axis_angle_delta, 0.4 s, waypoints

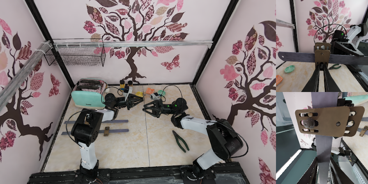R 272 -3 286, -1 99 12, -2 12 -99, 27. L 352 19 263, 2 -99 13, -100 -1 9, 8. Camera -147 64 889, 67 -3 -74, -3 -100 2

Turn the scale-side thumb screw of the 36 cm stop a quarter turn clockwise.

right position: 0.0 0.0 0.0; rotation: 0.31 -0.05 -0.95 0.1; gripper: 0.0
left position: 0.0 0.0 -0.1; rotation: 0.02 -0.99 0.14 53.1; gripper: 0.0
